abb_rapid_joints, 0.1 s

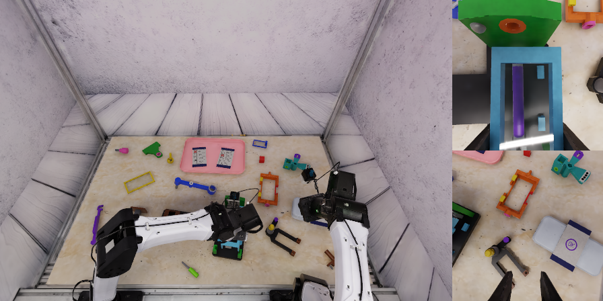R joints -15 57 55 -59 -18 -27, 246 -326 195, 55 14 -82, 25 -97 0, 26. L joints -68 114 89 -48 -21 -56, 219 -91 90, 44 -13 -89, -19 -98 5, 60. Camera -133 -67 892, 66 0 -75, 0 -100 0
T_ROB_R: MoveAbsJ [-15.4,56.8,54.9,-58.7,-17.5,-26.5], vmax, fine, tool0;
T_ROB_R: g_MoveTo 25.8;
T_ROB_L: MoveAbsJ [-68.4,114.3,88.8,-47.5,-21.3,-56.2], vmax, fine, tool0;
T_ROB_L: g_MoveTo 59.7;

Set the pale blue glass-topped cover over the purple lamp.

T_ROB_R: g_MoveTo 26.0;
T_ROB_L: MoveAbsJ [-68.8,114.7,87.1,-46.5,-24.5,-56.7], vmax, fine, tool0;
T_ROB_L: g_MoveTo 18.4;
